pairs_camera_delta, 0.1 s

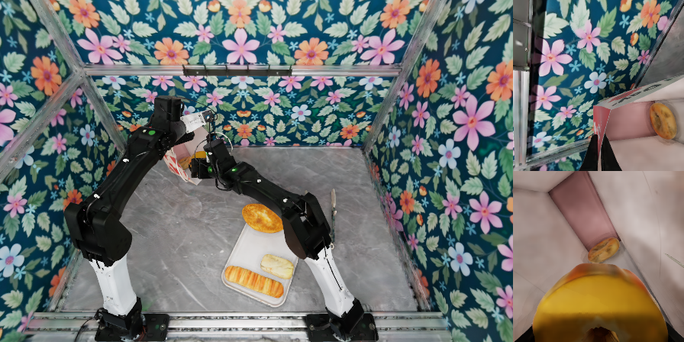R -193 -19 917, -59 -13 80, 81 -5 59, 83. L -241 -164 862, 0 -36 93, 32 88 35, 3. Camera 890, 0 -63 -78

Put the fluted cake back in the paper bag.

R: position x=-7 y=-13 z=-3 rotation rx=+2.1 ry=-1.7 rz=+2.0 grip=-17 | L: position x=+0 y=-1 z=+0 rotation rx=+0.2 ry=+0.6 rz=+0.1 grip=-3
